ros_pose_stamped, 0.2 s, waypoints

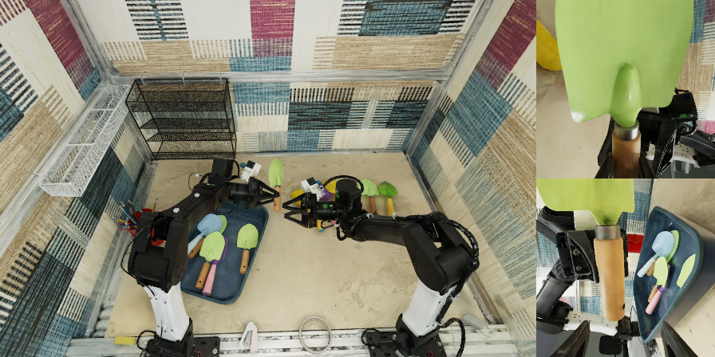R 342 -1 168, 11 99 -13, 8 -14 -99, 64. L 388 40 184, 4 -96 -27, -14 -27 95, 22. Camera -116 64 876, 64 -1 -77, -3 -100 -1
right_pose: {position: {x: 0.3417, y: -0.0008, z: 0.1684}, orientation: {x: -0.751, y: 0.008, z: -0.067, w: 0.657}}
right_gripper: {position: 0.0643}
left_pose: {position: {x: 0.3878, y: 0.0405, z: 0.1845}, orientation: {x: 0.794, y: -0.044, z: 0.056, w: 0.603}}
left_gripper: {position: 0.0224}

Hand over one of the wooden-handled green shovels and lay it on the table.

right_pose: {position: {x: 0.3478, y: 0.0165, z: 0.1780}, orientation: {x: -0.741, y: -0.011, z: -0.084, w: 0.666}}
right_gripper: {position: 0.0653}
left_pose: {position: {x: 0.3870, y: 0.0420, z: 0.1839}, orientation: {x: 0.797, y: -0.045, z: 0.059, w: 0.600}}
left_gripper: {position: 0.0000}
